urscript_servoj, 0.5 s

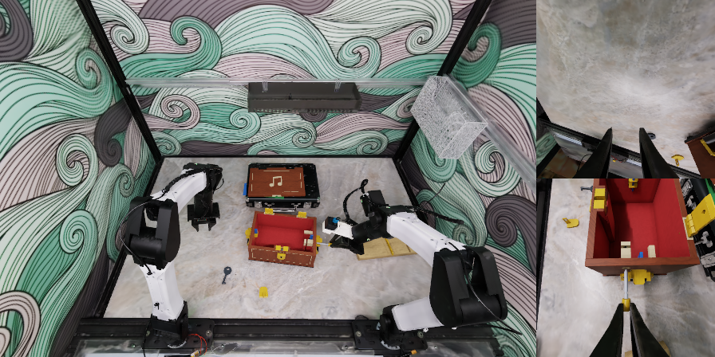R joints 7 84 49 -45 -37 -71, 247 -170 94, 7 62 -78, 99 -14 -1, 10. L joints -10 110 85 -76 -7 -25, 310 270 87, -16 16 -97, 23 -95 -20, 34. Camera -139 40 871, 65 1 -76, 0 -100 0
servoj([0.1250, 1.4636, 0.8486, -0.7834, -0.6517, -1.2462]) # right
rq_move(228) # right
servoj([-0.1815, 1.9283, 1.4778, -1.3233, -0.1294, -0.4394]) # left
rq_move(161) # left

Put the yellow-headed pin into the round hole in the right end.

servoj([0.1725, 1.4673, 0.8518, -0.7474, -0.6383, -1.1882]) # right
rq_move(255) # right
rq_move(159) # left
